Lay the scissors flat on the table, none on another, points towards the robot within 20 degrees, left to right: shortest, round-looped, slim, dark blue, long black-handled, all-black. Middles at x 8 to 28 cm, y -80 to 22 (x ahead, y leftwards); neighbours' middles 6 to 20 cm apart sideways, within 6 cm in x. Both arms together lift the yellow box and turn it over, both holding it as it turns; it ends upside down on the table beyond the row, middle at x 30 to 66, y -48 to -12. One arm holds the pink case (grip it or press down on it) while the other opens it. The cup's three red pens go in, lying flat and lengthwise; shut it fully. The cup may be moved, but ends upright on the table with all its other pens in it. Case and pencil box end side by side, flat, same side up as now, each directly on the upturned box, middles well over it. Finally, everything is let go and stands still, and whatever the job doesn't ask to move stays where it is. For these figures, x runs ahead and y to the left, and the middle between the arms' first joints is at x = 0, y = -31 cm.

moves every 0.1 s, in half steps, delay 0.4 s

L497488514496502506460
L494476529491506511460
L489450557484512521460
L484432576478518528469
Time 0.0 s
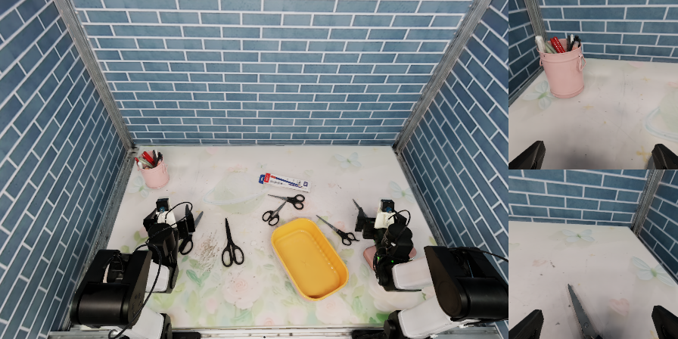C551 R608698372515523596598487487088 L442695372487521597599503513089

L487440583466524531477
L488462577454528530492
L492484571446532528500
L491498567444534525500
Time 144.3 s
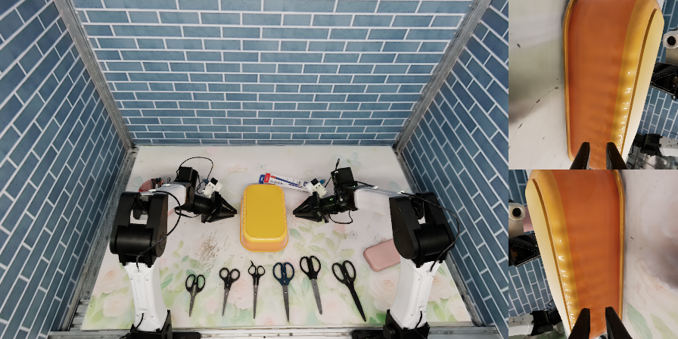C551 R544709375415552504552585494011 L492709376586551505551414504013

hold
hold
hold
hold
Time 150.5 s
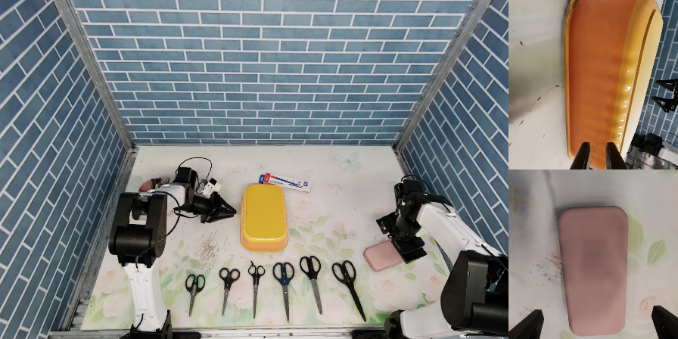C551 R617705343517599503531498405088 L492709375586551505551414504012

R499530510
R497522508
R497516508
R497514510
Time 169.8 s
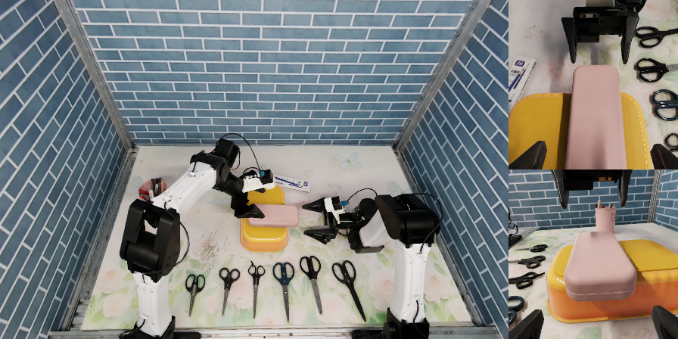C551 R550704366400502505505504600088 L516684370573568494493499400087

hold
hold
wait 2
R489510507
R477520514500496500500
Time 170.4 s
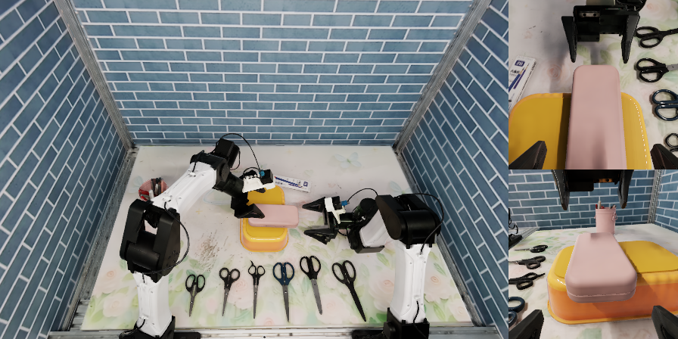C551 R550703366400502505505503600088 L516684370573568494493499400087

R465520515
R457522513
R458524505494500498500
R470524506494502498500
R477522512494504498500
R479520514496504500500
R475518512
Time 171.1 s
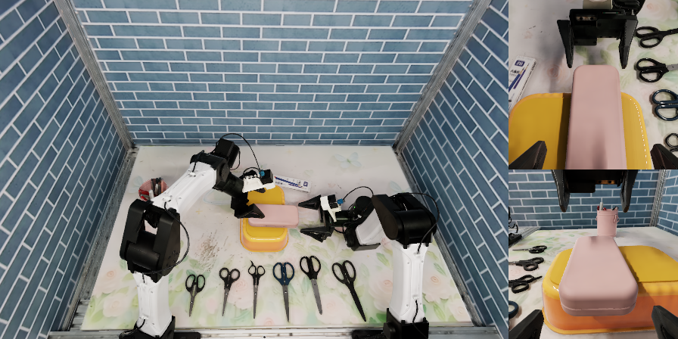C551 R546703367400501503503501600088 L516684370573568494493499400087

R475518510
R475520508
R477520508
R483520507
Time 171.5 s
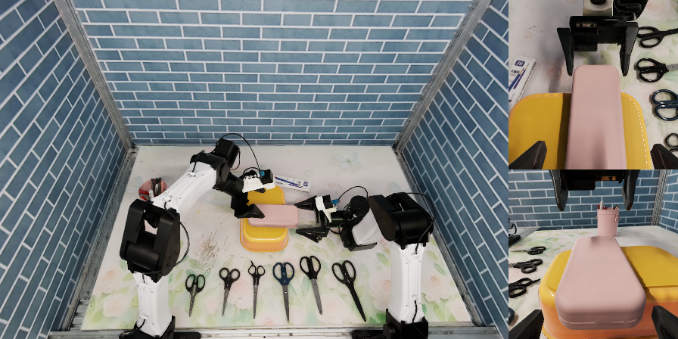C551 R543703367400502503503502600088 L516684370573568494493499400087

R487520507494502498500
R491522509494502498500
R493520507
R493520507496502498495
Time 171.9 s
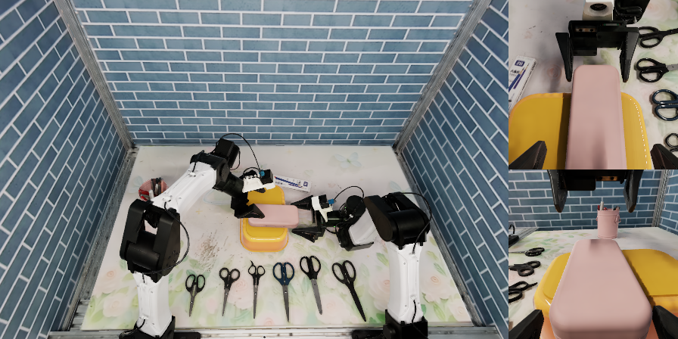C551 R540703368400501503503501600088 L516684370573568494493499400087

R493518507498502498495
R492518505498502498494
R496516502496500500494
R498508500498500500494
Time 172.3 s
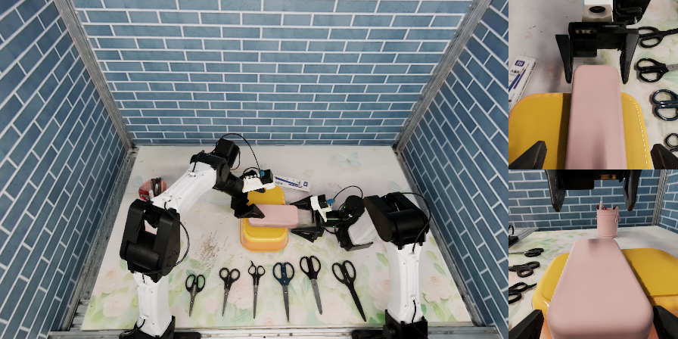C551 R540704368400502504504502600087 L516684370573568494493499400087

R500502500500500500494
R500494500502500500494
R500492500502500502494
R500492500502500502494
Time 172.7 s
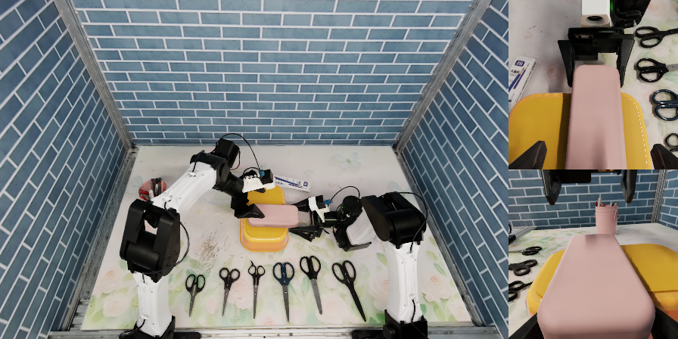C551 R539706368400502504504504600078 L516684370573568494493499400087

R500492500502500500495
R500494500502500500495
R500494500502500500507
R500494500
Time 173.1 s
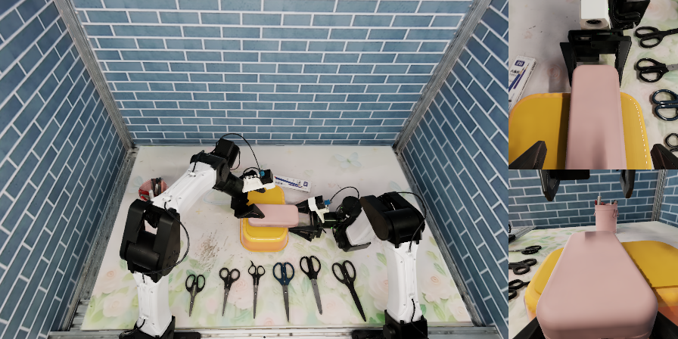C551 R539707368400502504505504600073 L516684370573568494493499400087

R500494500
R500494500
R500494500
R500494500
